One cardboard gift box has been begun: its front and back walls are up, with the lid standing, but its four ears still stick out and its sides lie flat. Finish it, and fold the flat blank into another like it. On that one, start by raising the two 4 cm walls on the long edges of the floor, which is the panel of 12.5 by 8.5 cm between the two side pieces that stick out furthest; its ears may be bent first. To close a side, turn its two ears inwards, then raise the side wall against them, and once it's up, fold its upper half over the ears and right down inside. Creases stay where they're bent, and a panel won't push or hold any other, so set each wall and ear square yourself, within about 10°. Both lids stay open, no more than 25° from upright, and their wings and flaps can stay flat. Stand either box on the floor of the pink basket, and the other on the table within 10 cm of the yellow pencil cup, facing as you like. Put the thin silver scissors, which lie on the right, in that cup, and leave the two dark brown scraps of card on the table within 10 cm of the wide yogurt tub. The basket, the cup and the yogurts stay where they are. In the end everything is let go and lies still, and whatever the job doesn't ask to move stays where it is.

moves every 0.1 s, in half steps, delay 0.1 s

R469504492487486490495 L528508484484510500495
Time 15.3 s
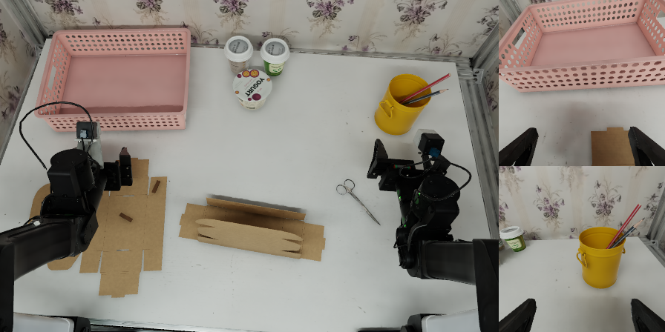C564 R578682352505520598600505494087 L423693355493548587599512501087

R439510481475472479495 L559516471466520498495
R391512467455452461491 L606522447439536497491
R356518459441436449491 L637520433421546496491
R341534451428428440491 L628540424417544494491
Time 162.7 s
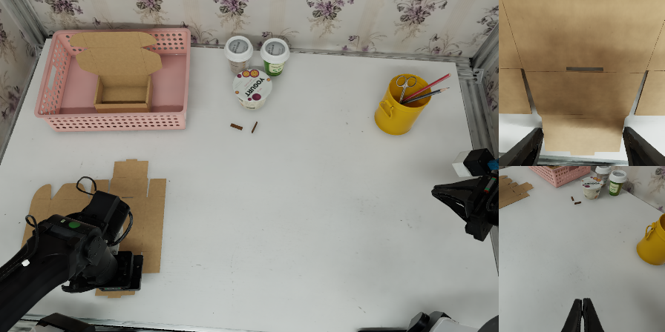C564 R582668321438557553565501576000 L434709289499600492600501502076

L500484500496506498500
L498484502
L498484502
L498484504
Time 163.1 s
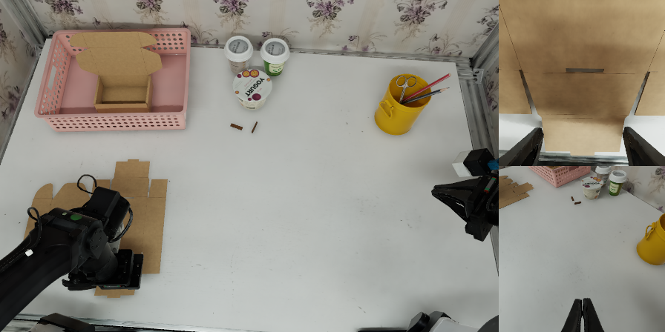C564 R582668321438557553565501576000 L434709289499599489600501500076

L498486504
L500492502
hold
hold
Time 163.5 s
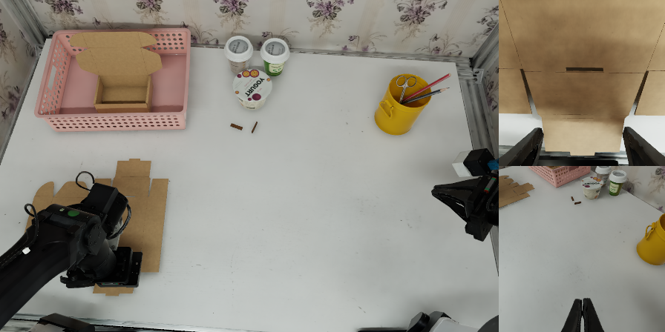C564 R582668321438557553565501576000 L434707289499599488600500499076

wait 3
L512500503500506500500
L523500505500514500500
L541500509500528500500
L556500511500536500500
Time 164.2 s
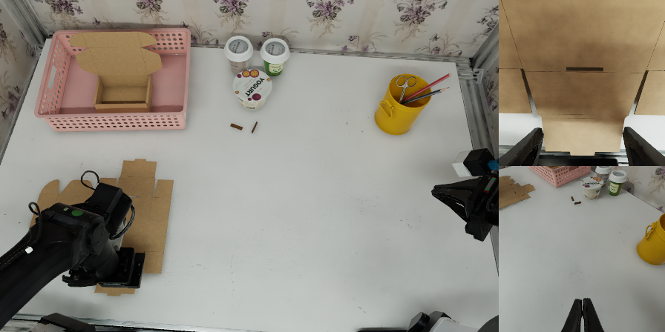C564 R582668321438557553565501576000 L436707289499599488600500494076

L576502515500550500500
L591502519502558500500
L600502524504564498500
L602502526504566498500
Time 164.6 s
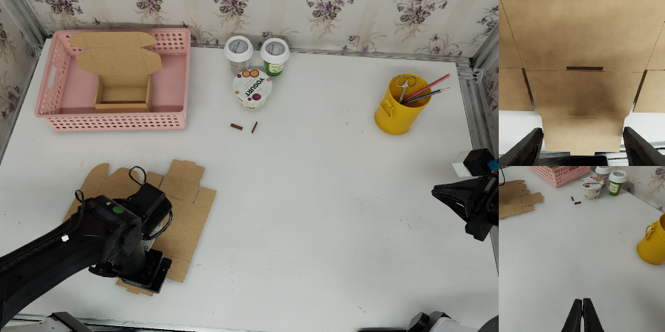C564 R582668321438557553565501576000 L448706290494599487594501466076

L600502526504568498500
L600504524504572498500
L599506522504572498500
L597506522504574500500
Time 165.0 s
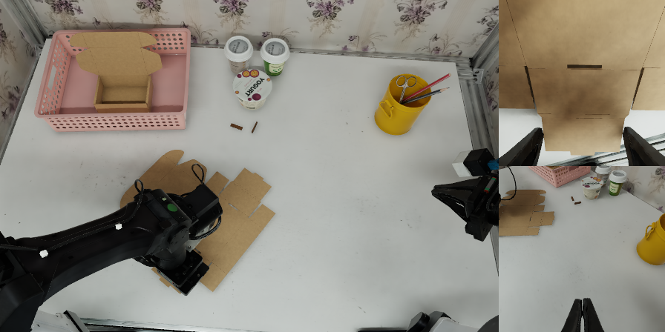C564 R582668321438557553565501576000 L465706293492599489576499435076

L598506524504576502500
L595506523504576502500
L591506521502578504500
L587506518503578506500
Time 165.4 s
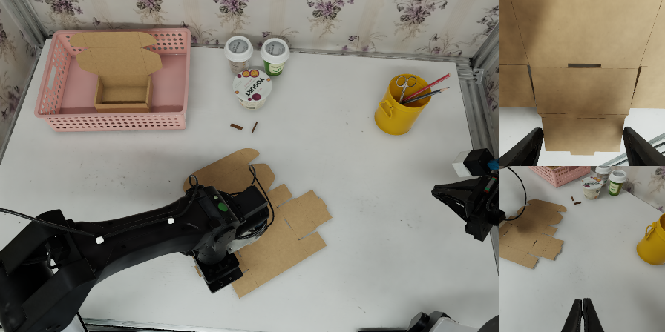C564 R582668321438557553565501576000 L483706297492599494546498411076

L577506517501572506500
L564508512501564506500
L543508509501552508500
L531510506501542508500
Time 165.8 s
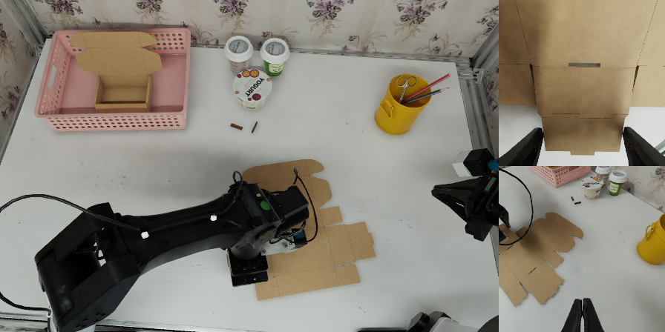C564 R582668321438557553565501576000 L497705299492600498514499401076

L512512503501526508500
L502512502501516506500
L494512501501508506514
L494512501501506506512
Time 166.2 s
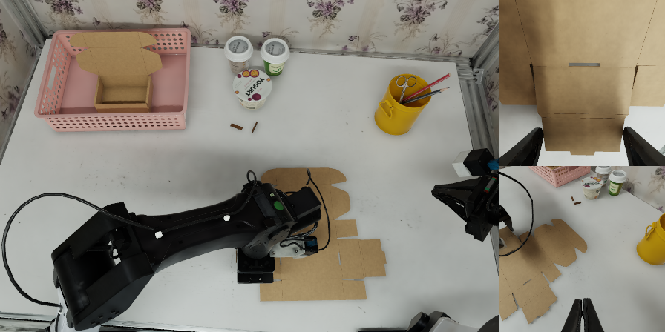C564 R582668321438557553565501576000 L501705300491600499501499400078

L496512500501504506508
L496512500
L498510500
L500506500
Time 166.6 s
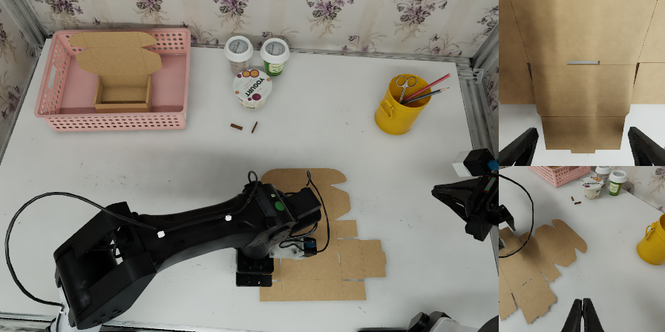C564 R582668321438557553565501576000 L500706300489599499499499400087

L498494498498500486500
L496482498497498472500
L490476497498498448500
L496462502499498428500
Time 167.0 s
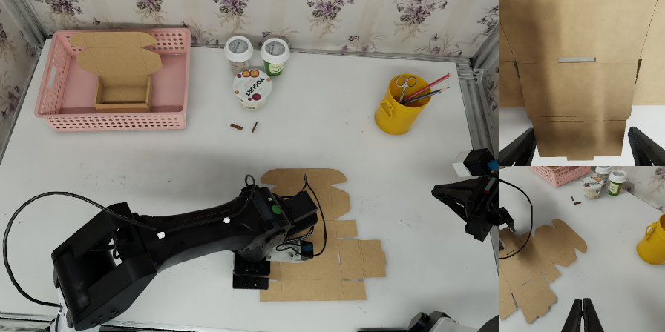C564 R582668321438557553565501576000 L498708299491600498498498400087

L509462507501498409500
L528470511504502399500
L537482510503504405500
L545484509503506413500
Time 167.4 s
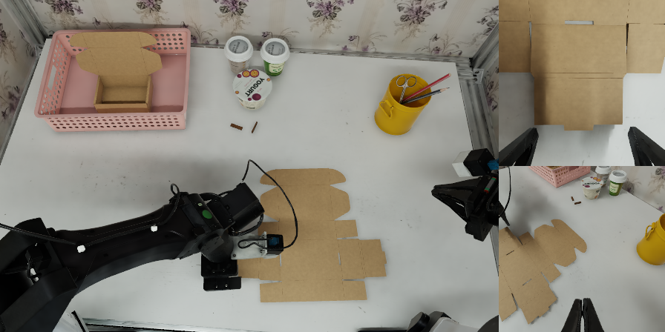C564 R582668321438557553565501576000 L490707298524597497502496400087

L554474512506508433500
L552466512508508451500
L546460513510506465500
L533466508507504473500
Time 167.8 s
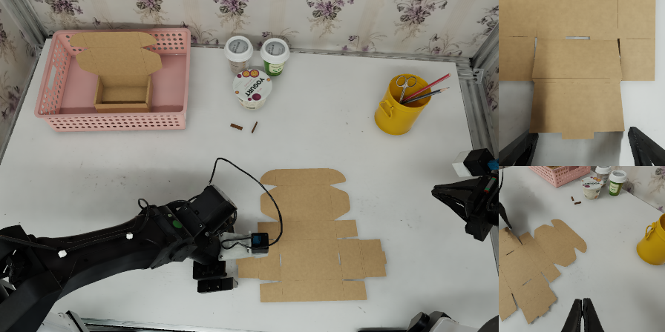C564 R582668321438557553565501576000 L493708298546589496500495400087

L523472503504504479500
L516476500502504484500
L512480501503502488500
L506488501501500492500
